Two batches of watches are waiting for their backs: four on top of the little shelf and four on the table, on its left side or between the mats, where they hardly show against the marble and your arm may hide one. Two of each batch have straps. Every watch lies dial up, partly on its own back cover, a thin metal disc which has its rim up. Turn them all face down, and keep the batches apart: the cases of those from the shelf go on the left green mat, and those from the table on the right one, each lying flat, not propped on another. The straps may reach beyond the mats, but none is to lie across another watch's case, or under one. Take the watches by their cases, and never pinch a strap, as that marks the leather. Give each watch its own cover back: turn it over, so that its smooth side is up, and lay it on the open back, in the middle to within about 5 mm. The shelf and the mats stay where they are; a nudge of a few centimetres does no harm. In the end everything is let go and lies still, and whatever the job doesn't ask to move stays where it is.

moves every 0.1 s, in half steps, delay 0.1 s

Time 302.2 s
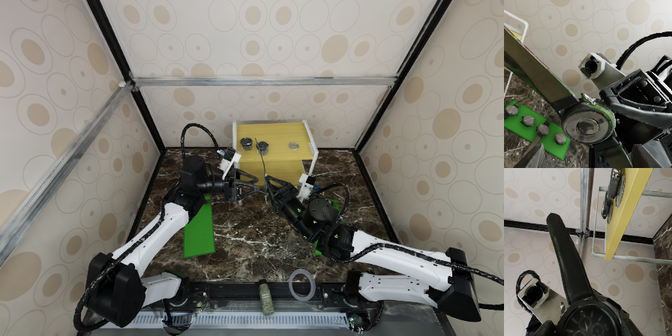C550 R512630344441495581508599512047 L505631342600501502502452412063

hold
L500504500
R500504498 L500506498
R498506500 L500506500
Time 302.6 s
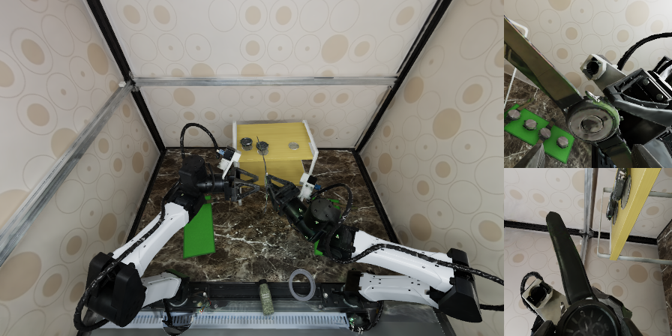C550 R512629344441494581507599512047 L505631342600500503502453412063

R498506500 L500506498
R498506500 L500506498
R498506500 L500506498
R498506500 L500506500
R498506500 L500506500
R500506500 L500506500
R498506500 L500506500
R498506500 L500506500
R500506500 L500504500
R500506500
R500506500
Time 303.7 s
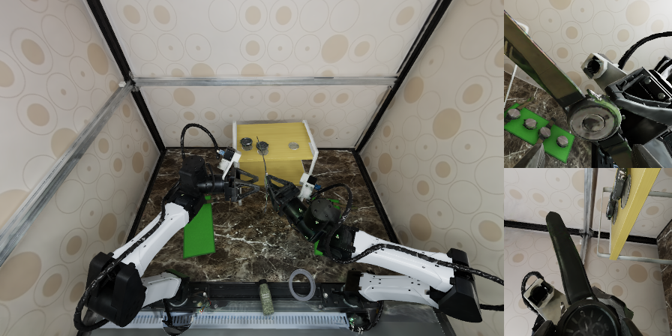C550 R512629344441495581507599512047 L505631342600500503503453412063

R500504500
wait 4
L506504497
L510506497
L516506496500500502500
L516504498
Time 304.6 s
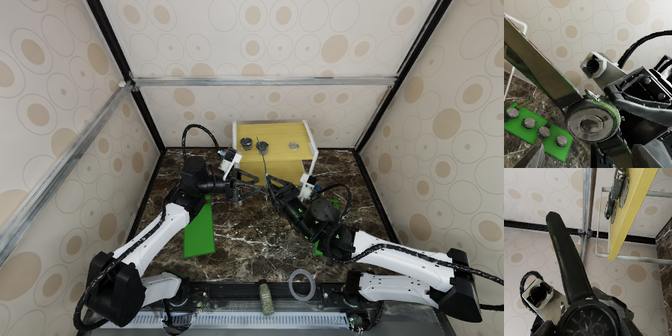C550 R512630344441495581507599512047 L507632341600501502502452412063

L514504500
L513502504
L513498504
L509498505
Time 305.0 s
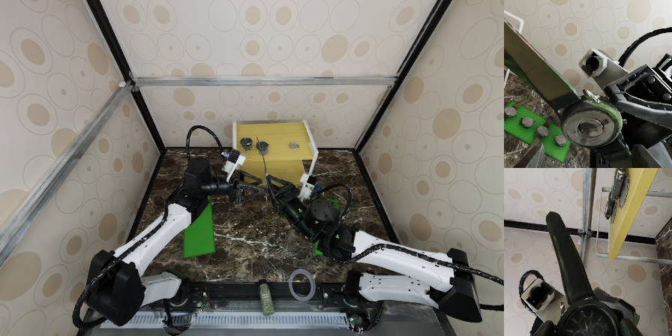C550 R512630344441495581507599512047 L509633341600502502503452413063

L504494503
L500492504
L500492502
L500492502
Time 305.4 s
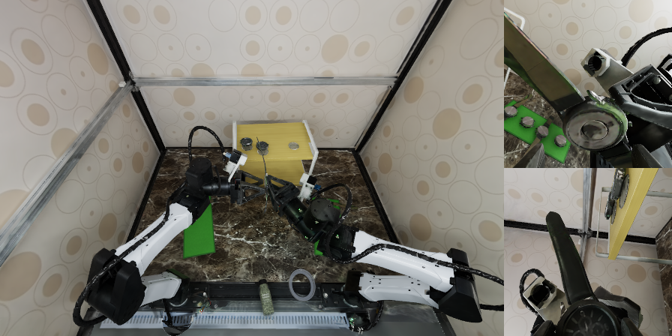C550 R512630344441495581507599512047 L509634341600502503503451413063

L500492502
L500492502
L500492502
L500492502
L500492502
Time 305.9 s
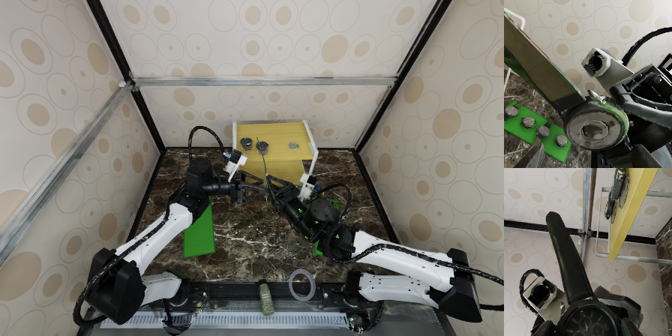C550 R512630344441495581507599512047 L510634341600502503503452412063

L500490500
L500490500
L500492500
hold
hold
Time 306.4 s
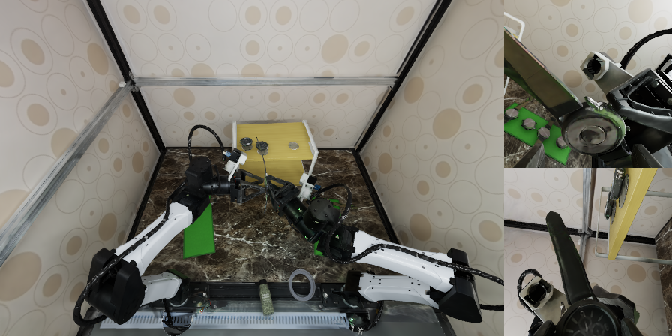C550 R512630344441495581508599512047 L510633342600501503503453412063

L504500500
L506500499
L510500501
L514500500
L514500502
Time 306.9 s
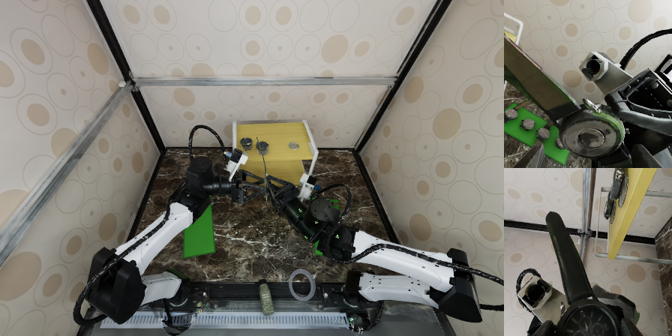C550 R512630344441495581508599512047 L511633341600502502503453412063

L512500501
L506498503
L504498501
hold
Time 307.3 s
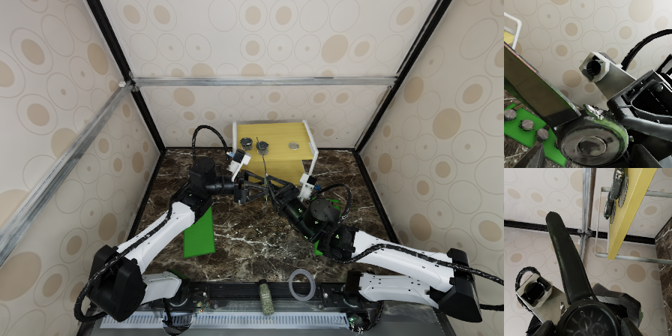C550 R512630344441495581508599512047 L512633342600502503503452412063

hold
hold
L500494502502502498495
L500488502502502498495
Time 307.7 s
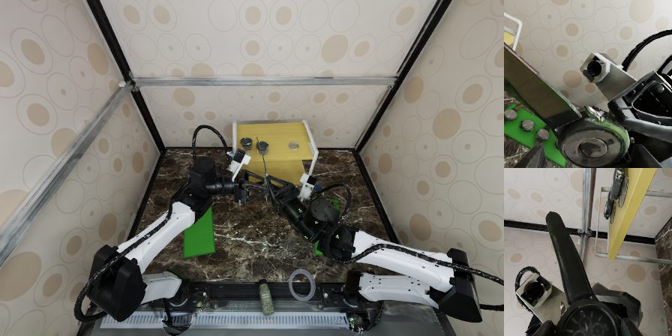C550 R512630344441495581508599512047 L512633342600502503503452412061

L500486502502502498494
L498484502
L498490500
L498496500
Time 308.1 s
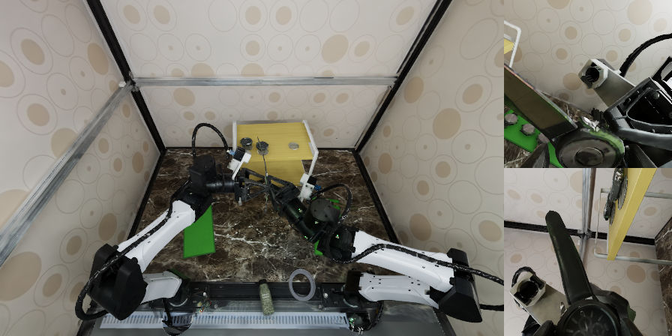C550 R512630344441495581508599511047 L513630342600501503503454411056

hold
hold
hold
hold
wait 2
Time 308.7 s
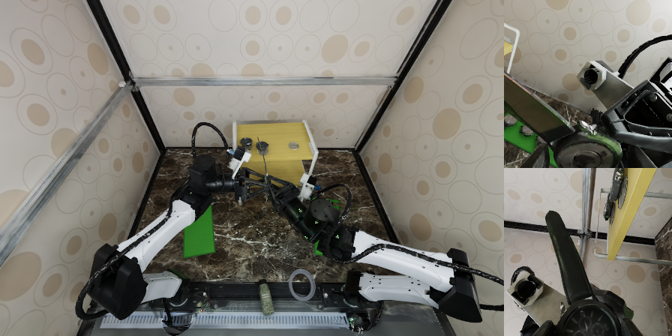C550 R512630344441495581508599511047 L513630342600501502502454411056

hold
L500502500498500500495
L500502500500498502495
L500502500500498502490
